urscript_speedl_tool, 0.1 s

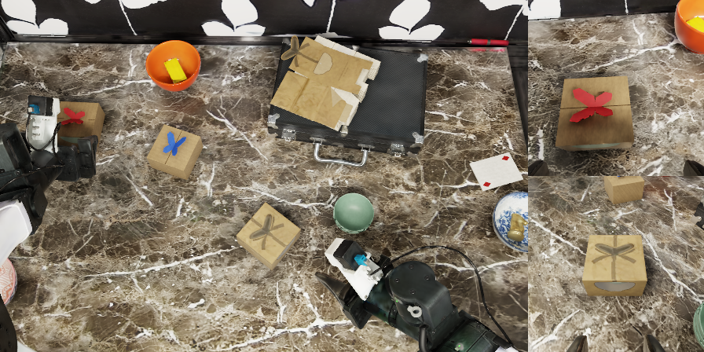R 90 829 202, -68 48 55, 63 1 78, 36. L -373 842 446, 9 58 81, 99 1 -12, 90. Camera 939, -2 92 40, 100 2 0

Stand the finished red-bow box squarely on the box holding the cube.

speedl(in_tool([0.000, 0.004, 0.000, 0.00, 0.00, 0.00]), a=5) # right
rq_move(157) # right
speedl(in_tool([-0.002, -0.027, 0.013, 0.08, 0.06, -0.04]), a=5) # left
rq_move(6) # left
